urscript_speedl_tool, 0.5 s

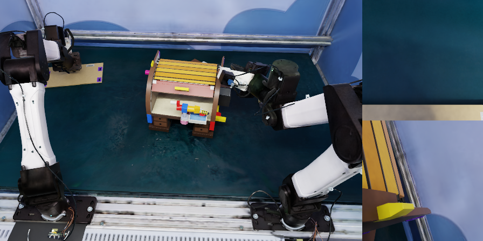R 163 488 663, -49 7 87, 32 -91 25, 0. L -443 662 914, -11 70 70, 99 0 15, 33. Camera 686, 0 74 68, 100 0 0

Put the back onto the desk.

speedl(in_tool([0.000, 0.000, 0.000, 0.00, 0.00, 0.00]), a=5) # right
rq_move(255) # right
speedl(in_tool([0.001, -0.002, 0.001, -0.01, -0.02, 0.01]), a=5) # left
rq_move(255) # left
